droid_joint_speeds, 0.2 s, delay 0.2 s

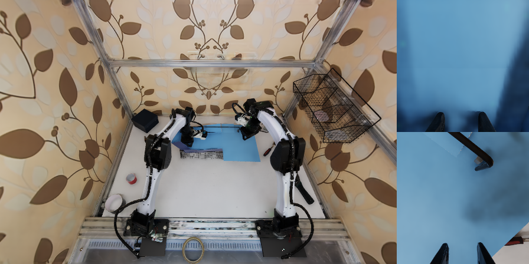R joints 12 128 125 -82 -1 -21, 437 -207 138, 8 4 -100, 54 -84 1, 26. L joints -20 138 127 -75 10 72, 444 117 69, -1 -17 -99, -100 2 0, 31. Camera -134 60 880, 63 1 -77, 1 -100 0

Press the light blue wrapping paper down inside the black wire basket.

[0.22, 0.20, 0.27, -0.03, -0.07, -0.49, 0.67, -0.01, -0.01, -0.02, 0.02, 0.00, -0.01, 0.66]
